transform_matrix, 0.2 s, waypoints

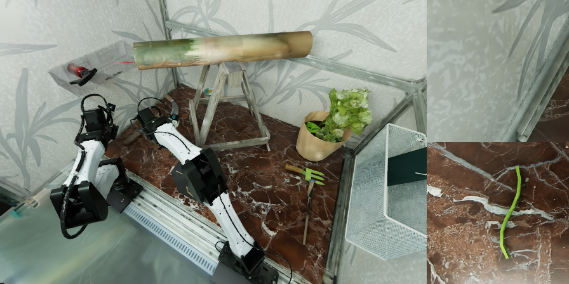R 232 200 123, 42 25 -87, 18 -96 -19, 18. L 144 497 150, 42 74 -53, 50 -68 -54, 22. Camera -117 -236 782, 54 32 -78, 51 -86 0
right matrix: 0.889 0.182 0.420 0.232 0.078 -0.964 0.252 0.200 0.451 -0.192 -0.872 0.123; gripper: 0.018
left matrix: 0.756 0.501 0.422 0.144 0.039 -0.677 0.735 0.497 0.654 -0.539 -0.531 0.150; gripper: 0.022

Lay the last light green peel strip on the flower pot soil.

right matrix: 0.900 0.203 0.386 0.228 0.121 -0.966 0.228 0.203 0.419 -0.158 -0.894 0.098; gripper: 0.019
left matrix: 0.755 0.502 0.421 0.144 0.041 -0.677 0.735 0.497 0.654 -0.538 -0.532 0.150
